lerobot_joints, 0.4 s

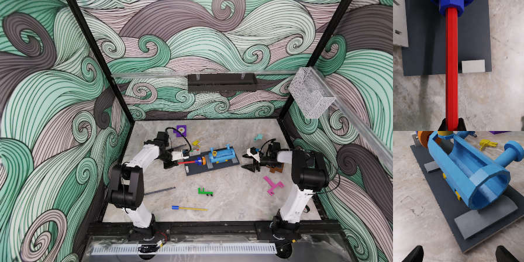R joints -9 112 55 -22 -65 -75, 349 -205 53, 22 88 -41, 96 -26 -5, 69. L joints -8 98 67 -48 21 71, 326 192 83, 12 -39 -91, -99 -16 -6, 10. Camera -114 61 905, 64 1 -77, -1 -100 -2
{"right_j1.pos": -8.7, "right_j2.pos": 112.0, "right_j3.pos": 54.5, "right_j4.pos": -22.0, "right_j5.pos": -65.3, "right_j6.pos": -74.7, "right_grip.pos": 73, "left_j1.pos": -8.4, "left_j2.pos": 98.2, "left_j3.pos": 66.9, "left_j4.pos": -48.1, "left_j5.pos": 20.8, "left_j6.pos": 70.9, "left_grip.pos": 10}

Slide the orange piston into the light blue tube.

{"right_j1.pos": -8.7, "right_j2.pos": 112.0, "right_j3.pos": 54.5, "right_j4.pos": -22.0, "right_j5.pos": -65.3, "right_j6.pos": -74.7, "right_grip.pos": 74, "left_j1.pos": -8.8, "left_j2.pos": 101.5, "left_j3.pos": 65.3, "left_j4.pos": -42.5, "left_j5.pos": 26.1, "left_j6.pos": 67.3, "left_grip.pos": 0}
